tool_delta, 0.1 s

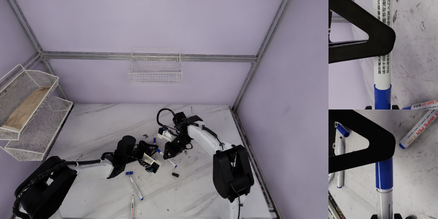R 29 721 369, -52 84 -19, 60 51 61, 12. L -28 726 410, 75 44 50, -31 90 -32, 12. Camera 823, 2 73 68, 100 -2 0

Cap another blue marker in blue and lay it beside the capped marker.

R521499497500509493488 L530502502499512501488
